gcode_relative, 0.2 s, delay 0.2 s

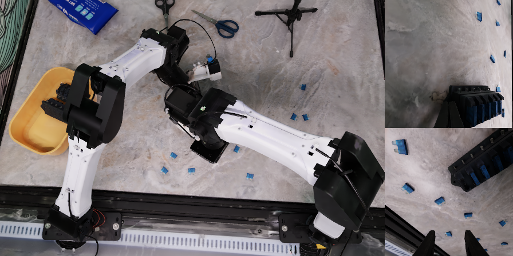R 194 -37 86, 1 -7 -100, 83 -55 5, 35. L 333 -3 19, -40 -60 -70, -80 -13 58, 0. Camera -2 -5 845, 31 3 -95, 1 -100 -3

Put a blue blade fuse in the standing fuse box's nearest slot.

T1 G91 G1 X-2.1 Y-0.2 Z-7.4 A0.4 B0.4 C8.3 S35.4
